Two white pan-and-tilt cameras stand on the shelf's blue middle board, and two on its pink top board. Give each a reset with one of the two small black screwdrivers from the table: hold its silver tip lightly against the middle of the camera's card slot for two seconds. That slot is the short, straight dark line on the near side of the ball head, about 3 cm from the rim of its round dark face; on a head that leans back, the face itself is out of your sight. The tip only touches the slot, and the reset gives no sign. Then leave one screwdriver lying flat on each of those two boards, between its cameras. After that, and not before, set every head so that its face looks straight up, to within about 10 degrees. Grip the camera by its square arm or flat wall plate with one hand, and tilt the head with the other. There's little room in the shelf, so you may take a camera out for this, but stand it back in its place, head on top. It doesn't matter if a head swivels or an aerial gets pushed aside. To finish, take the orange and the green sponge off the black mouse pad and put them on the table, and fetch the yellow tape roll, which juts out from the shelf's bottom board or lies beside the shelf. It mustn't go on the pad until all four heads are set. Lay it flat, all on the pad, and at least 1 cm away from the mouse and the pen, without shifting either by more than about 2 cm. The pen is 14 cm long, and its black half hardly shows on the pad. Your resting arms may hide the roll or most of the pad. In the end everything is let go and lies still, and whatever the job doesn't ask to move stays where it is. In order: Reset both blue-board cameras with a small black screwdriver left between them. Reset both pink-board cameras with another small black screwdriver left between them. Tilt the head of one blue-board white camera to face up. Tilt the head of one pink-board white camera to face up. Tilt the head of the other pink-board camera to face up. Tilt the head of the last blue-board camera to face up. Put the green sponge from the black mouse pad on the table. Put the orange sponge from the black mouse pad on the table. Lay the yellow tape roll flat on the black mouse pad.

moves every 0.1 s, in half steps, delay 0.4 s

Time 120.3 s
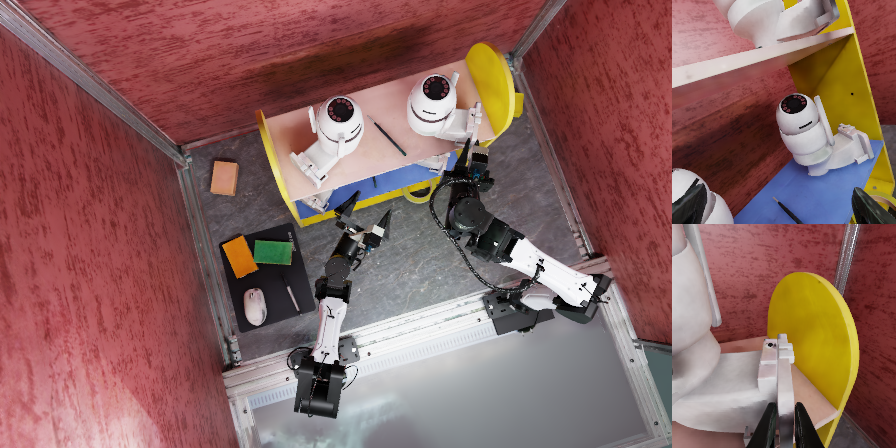C581 R570718331520501598598491480010 L521754306548484586583541461091

R504498497
R504498497
hold
hold
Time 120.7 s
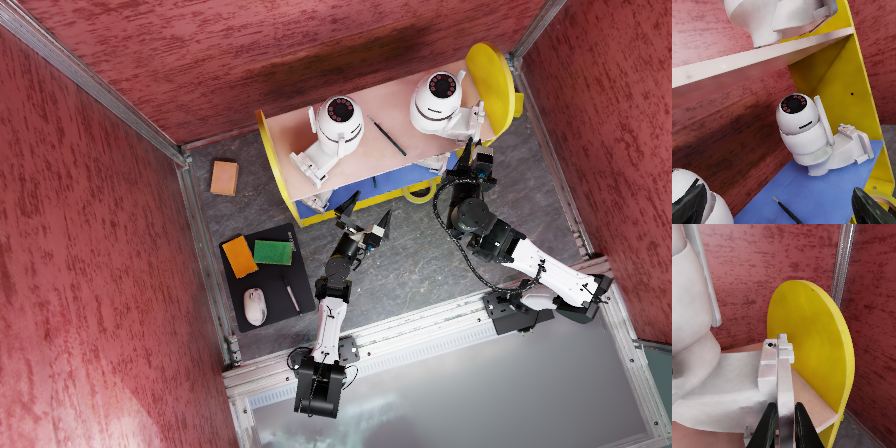C581 R571716331520500598598496480010 L521754306548484586583541461091

R497508501
R495510502
R495510502
R495510502
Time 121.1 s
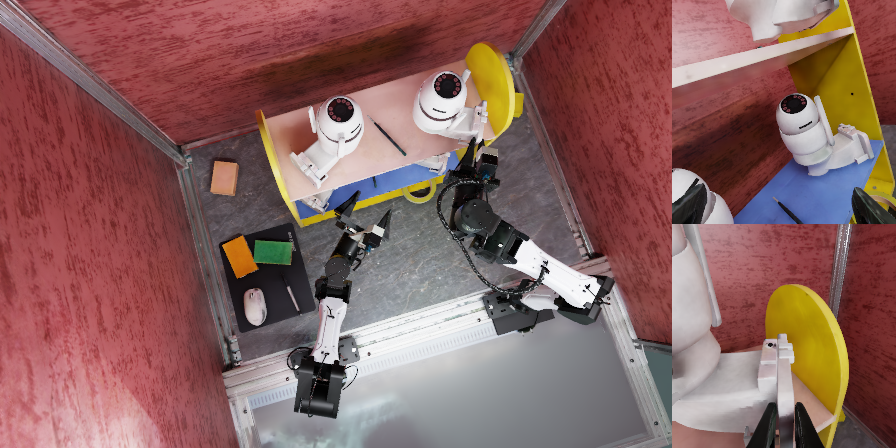C581 R572715330520499598598498480010 L521754306548484586583540461091

R495510502
R502510501498514495491
R507510499498528495491
R504510502497532496491
R495508504497534496491
R487506502499526497491
R486504501499520497491
